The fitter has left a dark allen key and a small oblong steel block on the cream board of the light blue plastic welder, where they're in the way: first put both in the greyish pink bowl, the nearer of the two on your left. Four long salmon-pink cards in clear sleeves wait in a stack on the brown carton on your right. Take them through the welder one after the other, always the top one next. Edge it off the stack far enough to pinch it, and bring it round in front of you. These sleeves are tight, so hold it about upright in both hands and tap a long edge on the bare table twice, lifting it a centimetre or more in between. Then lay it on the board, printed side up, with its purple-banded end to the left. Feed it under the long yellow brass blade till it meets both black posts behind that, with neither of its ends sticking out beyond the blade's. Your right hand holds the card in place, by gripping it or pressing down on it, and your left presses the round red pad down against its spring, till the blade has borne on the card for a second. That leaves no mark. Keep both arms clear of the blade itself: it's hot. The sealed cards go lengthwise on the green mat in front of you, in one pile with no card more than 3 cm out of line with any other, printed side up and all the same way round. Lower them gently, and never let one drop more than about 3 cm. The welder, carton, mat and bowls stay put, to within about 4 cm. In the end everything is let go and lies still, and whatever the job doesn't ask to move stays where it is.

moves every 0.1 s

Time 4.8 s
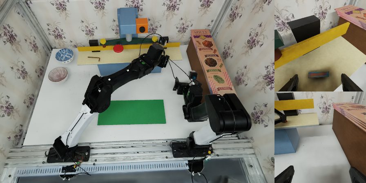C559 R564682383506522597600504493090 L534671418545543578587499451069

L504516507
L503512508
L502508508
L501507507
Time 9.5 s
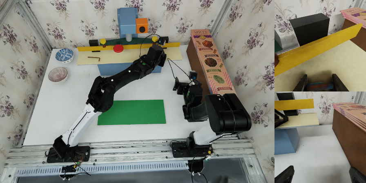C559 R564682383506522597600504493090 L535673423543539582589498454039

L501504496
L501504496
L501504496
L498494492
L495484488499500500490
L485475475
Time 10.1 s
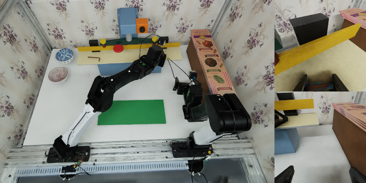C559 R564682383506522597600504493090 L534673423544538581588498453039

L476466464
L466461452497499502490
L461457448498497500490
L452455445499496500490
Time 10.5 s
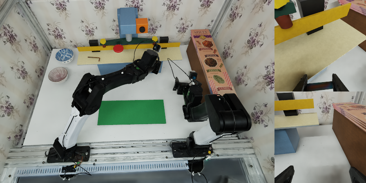C559 R564682383506522597600504493090 L524676404542552574587500450039

L446453446499494499490
L439437458504491495490
L436413472509489489490
L430403486513486486490
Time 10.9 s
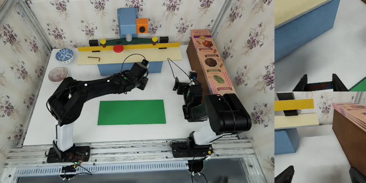C559 R564682383506522597600504493090 L505684384533570563587504450039

L425408494513484486490
L418422503512482489490
L415434506510482491490
L417441509510483493490
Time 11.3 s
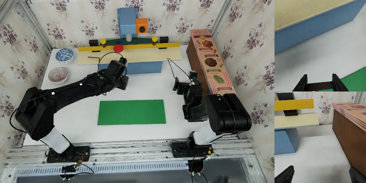C559 R564682383506522597600504493090 L475675377523574563593501465039

L417443512510484493490
L418444517511485494490
L419446520512486495490
L420449524512486497490
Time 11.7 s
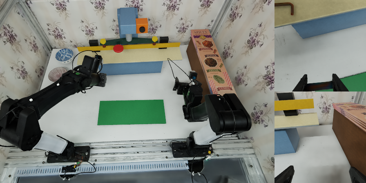C559 R564682383506522597600504493090 L450674377514579560598498481039

L420452527512487498490
L420454532512487500490
L420452537512488501490
L422452545512488503490
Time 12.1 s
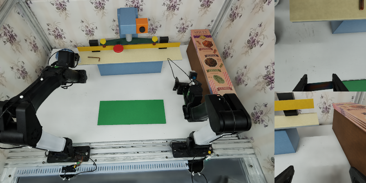C559 R564682383506522597600504493090 L423675379505585553600495499039

L422456548511488504490
L421460548510488506490
L419461547509488507490
L419463549510487508490
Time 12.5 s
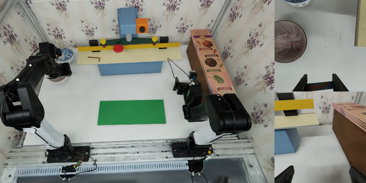C559 R564682383506522597600504493090 L399678388500589545599493515039

L419465550510487509490
L432479547511488510490
L444491544511489511490
L463503536511492511490
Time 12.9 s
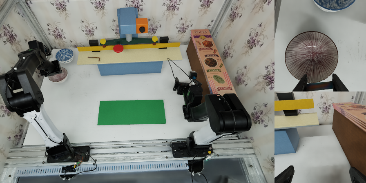C559 R564682383506522597600504493090 L380688396497593535596493528039

L473506537513493511490
L477502536516494512490
L479502534516495512490
L480497532516496512490
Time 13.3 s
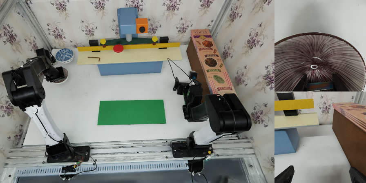C559 R564682383506522597600504493090 L379703397497595532595492530039

L480492531516497513490
L500500500500500500490
L500500500500500500490
hold
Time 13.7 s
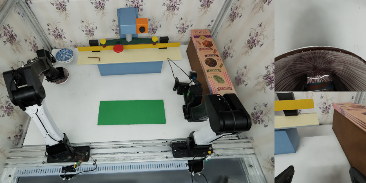C559 R564682383506522597600504493090 L379704398497594534595492530039

hold
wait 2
L499498500
L499498500498500501490
L496496502
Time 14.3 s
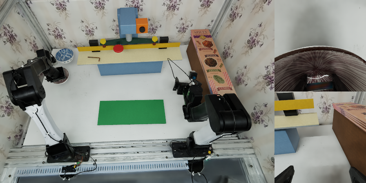C559 R564682383506522597600504493090 L379704398498594533595491530039

L494495504
L491493506
L489491509
L488490511502500503490
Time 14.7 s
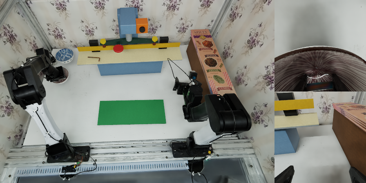C559 R564682383506522597600504493090 L379704399501596529595489531039

L486489512504500504490
L486488512505500506490
L487489512505500506490
L487489512505500507490
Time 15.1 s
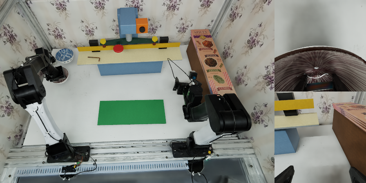C559 R564682383506522597600504493090 L379704399503596528594488531039

L487489512506500507490
L487489512506500507490
L487488512506500507490
L487489510505500506490
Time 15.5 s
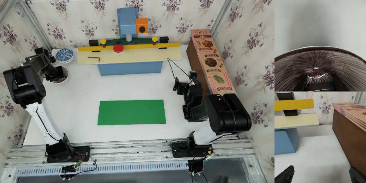C559 R564682383506522597600504493090 L379704399503596528595488530039

L488489510505499506490
L490489510505499505490
L492489510505499505490
L493490508504499504490
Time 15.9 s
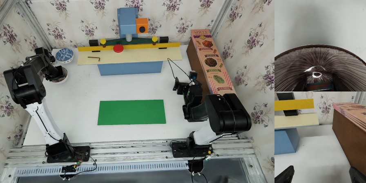C559 R564682383506522597600504493090 L377704400500596530595491530039

L495490507504499502490
L497490505503500501490
L499491505
L500491504
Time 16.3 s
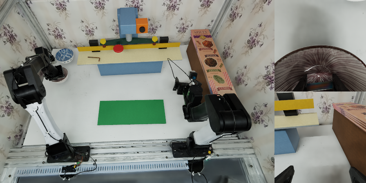C559 R564682383506522597600504493090 L376703401498595531595492530039

L500493503
L500494502
L500494502
L500495501
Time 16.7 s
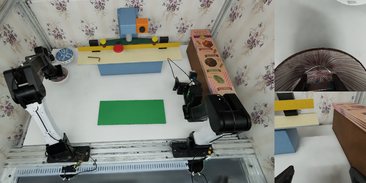C559 R564682383506522597600504493090 L376703401498595532595492530039

L501496500
L501497499
L501497499
L500497499
L500497499
L500497499
L500497499
L500497499
L500498499
hold
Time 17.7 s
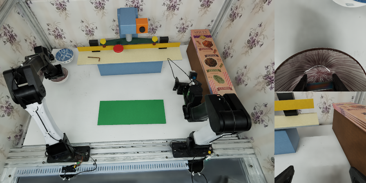C559 R564682383506522597600504493090 L376702402498595532595492530039

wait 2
L501502499
L501502499
L500502500
L500503500
L500505500
L500506500
L500507500
L501508499
L500508500500499500514
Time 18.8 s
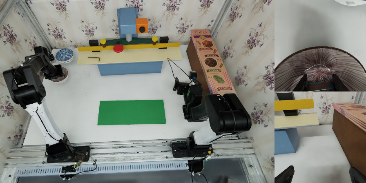C559 R564682383506522597600504493090 L376702401498595531595492530041

L500506501500499500510
L499504503501499500506
L499504502
L499504502
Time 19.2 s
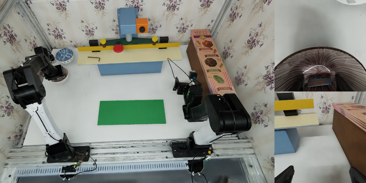C559 R564682383506522597600504493090 L376703401498595532595492530049

L500504501
L500504500
L500504500
L500504500
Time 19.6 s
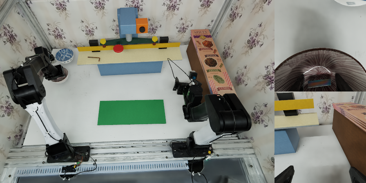C559 R564682383506522597600504493090 L376703401498594533595492530049

L500503500
L500503500
L500503499
L500503499
L500503500
L501503500
L500503500
L500503499
L500503499
L500503500
L500503500
L501493502504503501500
L501483504508506501500
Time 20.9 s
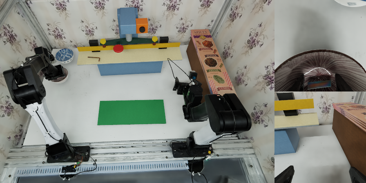C559 R564682383506522597600504493090 L376703402497594533595492530049

L502462503515510503500
L504439503521513504500
L504414502529514505500
L502395507535515507500
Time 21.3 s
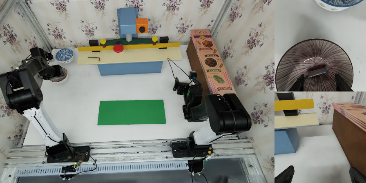C559 R564682383506522597600504493090 L377693399499589546597491521049

L513393510538514508500
L526400512538514508500
L544425512532512507508
L558443514527511506508
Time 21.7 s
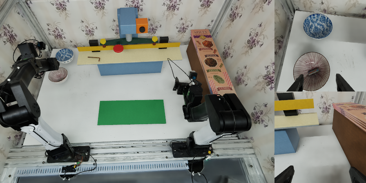C559 R564682383506522597600504493090 L383670401498571570599494509053

L565459516522509504511
L562468515519505503507
L554471515517502502509
L549472514517500502506
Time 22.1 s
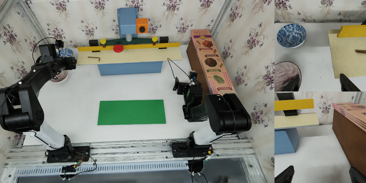C559 R564682383506522597600504493090 L403669404504565576600495498064

L546472514516500502510
L544473513516499501507
L541474513515499501509
L538478514514499500506
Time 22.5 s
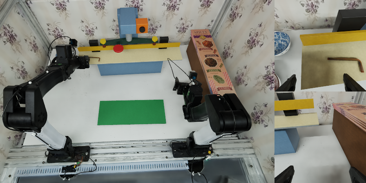C559 R564682383506522597600504493090 L420668407506558581600497494076

L536483514512500500510
L535490515510501500507
L526497515508501500508
L518498517507501500505
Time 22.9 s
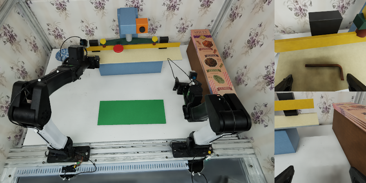C559 R564682383506522597600504493090 L432670411508555583600499491088

L508493515507500499500
L503489514507499499500
L503481511508499499500
L503480510507500499500
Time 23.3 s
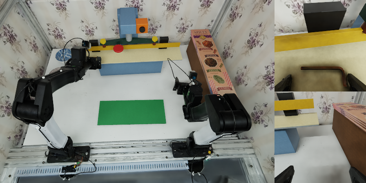C559 R564682383506522597600504493090 L433673412508555583600499491090

L503480509507500499500
L503480509507500499500
L503480508507500499500
L503480508507500499500
L503482507506500499500
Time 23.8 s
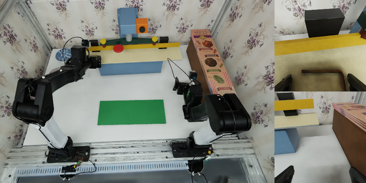C559 R564682383506522597600504493090 L433672413508553584600499492090

L503486505504500499500
L502492502
L501496500
hold
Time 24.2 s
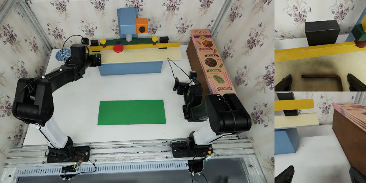C559 R564682383506522597600504493090 L433669415508550586600498492090

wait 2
L500500500501500500500
L501501501
L501505501
L501510502502500500500
L501517501
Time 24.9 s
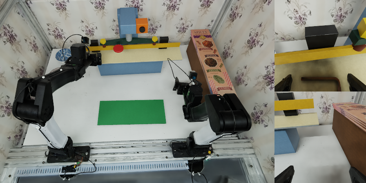C559 R564682383506522597600504493090 L434667416508547588600498492090

L501526500499500500500
L501531500496500501500
L501531501495500501500
L500524501496500501500
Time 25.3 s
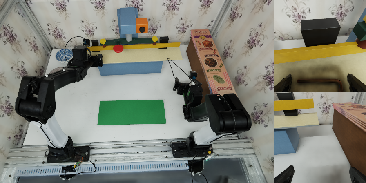C559 R564682383506522597600504493090 L434672417508548588600498492090

L500519501496500501500
L499515501
L499513500
L499511500
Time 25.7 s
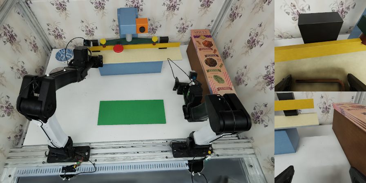C559 R564682383506522597600504493090 L434673417508548587600498492090

L499511500
L499511500
L499511500
L499510500
L499510499
L499510498
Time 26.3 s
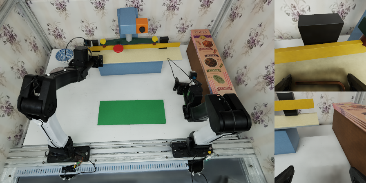C559 R564682383506522597600504493090 L434673418508548588600498492090

L500510497
L500510497497501500500
L499510497497501500500
L499509497497500500500
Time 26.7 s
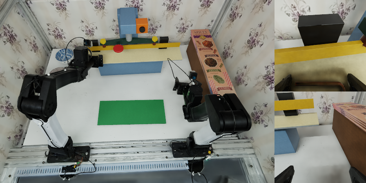C559 R564682383506522597600504493090 L434673418508547588600499492090

L499509497497500501500
L500509496497500501485
L499509497497500501485
L500509496497501500481
